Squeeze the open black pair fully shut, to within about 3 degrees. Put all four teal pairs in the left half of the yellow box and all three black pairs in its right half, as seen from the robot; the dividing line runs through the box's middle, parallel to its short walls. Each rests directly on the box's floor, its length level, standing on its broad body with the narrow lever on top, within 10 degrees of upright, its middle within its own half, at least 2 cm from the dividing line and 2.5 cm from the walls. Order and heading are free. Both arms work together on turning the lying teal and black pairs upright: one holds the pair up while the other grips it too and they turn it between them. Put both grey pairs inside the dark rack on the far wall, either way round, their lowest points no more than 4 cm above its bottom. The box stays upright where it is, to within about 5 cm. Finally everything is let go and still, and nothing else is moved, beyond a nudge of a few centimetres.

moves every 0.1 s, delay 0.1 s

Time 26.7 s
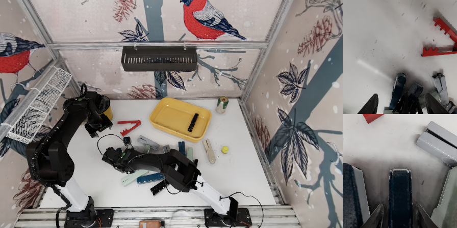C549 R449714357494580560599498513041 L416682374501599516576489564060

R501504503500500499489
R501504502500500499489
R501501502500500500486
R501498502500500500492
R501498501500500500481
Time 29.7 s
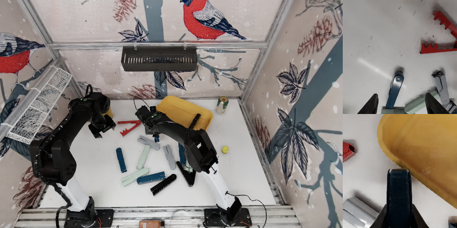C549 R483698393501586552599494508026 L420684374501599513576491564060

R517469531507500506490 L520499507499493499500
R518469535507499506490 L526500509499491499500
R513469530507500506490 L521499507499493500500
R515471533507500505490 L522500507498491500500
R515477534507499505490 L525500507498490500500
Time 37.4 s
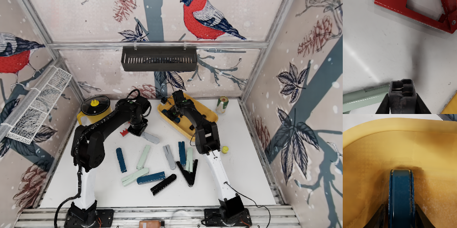C549 R497714431453580537562500578035 L459694383501599516545486588028

R501502499 L499441512524495494490
R502501499 L498446510522495495490
R505492498501501502500 L498438511524495494490
R508482498502501504500 L498432514527494494490
R510470497504502506500 L497426515530494494490
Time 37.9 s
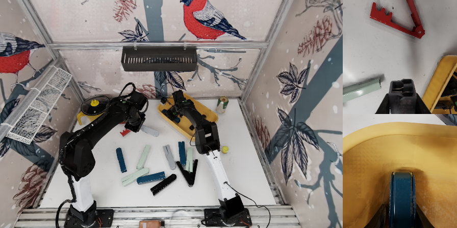C549 R496714431452579537562500579035 L459682385502594534540468586028

R511458497505502508500 L496422516532493493490
R508457498505502507500 L495423517532493493490
R506455504506502506500 L495425518531493493490
R504458508507502505500 L495438516526494494490
R500463507506503504465 L496438516526495494490
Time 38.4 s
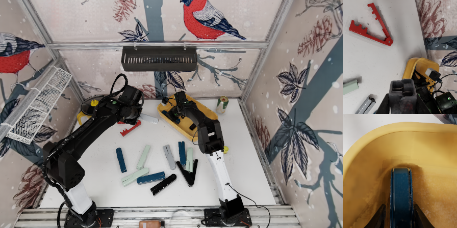C549 R497712428448577537560503580035 L458662390503580560532442575028

R496465506505504504464 L495435516527495494490
R496465506505505504474 L495437513525495494490
R492466509506507503474 L495431514527495494490
R484467511506510503474 L494427515529495493490
R483467511507510502490 L495430514527496494490
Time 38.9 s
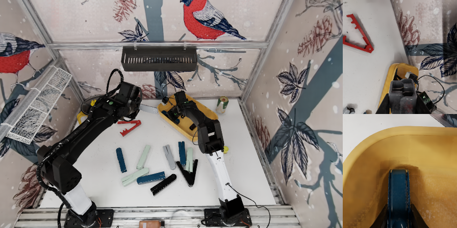C549 R497711428448577538563504578026 L458651396500566575527428564028

R480468513507510502490 L493426516528496493490
R480474513506511502490 L491423517530495493490
R483477513505510503490 L491424516528495494490
R488486506503507502490 L490420518530495493490
R494491503502505502490 L491429512525497494490
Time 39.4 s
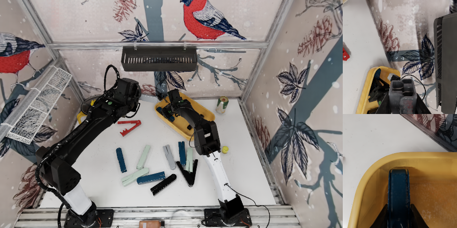C549 R489706430451575545569501573026 L457640403498549587522415549028

R497491501502503501490 L491428516527496494490
R497492499502502501490 L490435514524496495490
R494491493502500501490 L489431522528495494490
R492488488502498501490 L489431528530495494490
R490481488504497502490 L490438526527495494490
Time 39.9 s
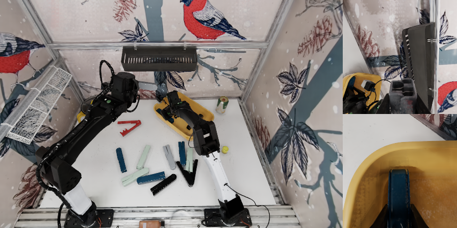C549 R489709428452576544569502572026 L457627410496531595517407531028

R488477483504495501490 L490439529528495494490
R485477478504493501490 L491437531530495494490
R486477478503493501490 L490438527529495494490
R484477475503492501490 L489444528527496495490
R483477472503491501490 L489447529527496495490
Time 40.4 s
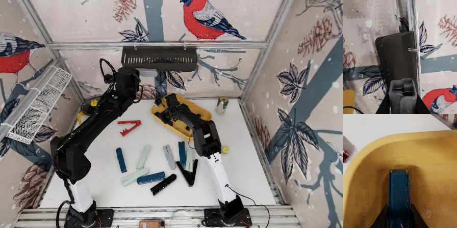C549 R486710421450577540565502576026 L456621425491510599513402511028

R484477472503490502490 L490449519523497495490
R484477472503490502490 L490453506519498496490
R486476479503492502490 L491455495515499497490
R489476484504494502490 L491453491514500497490
R492474490504496503490 L492456491513500497490
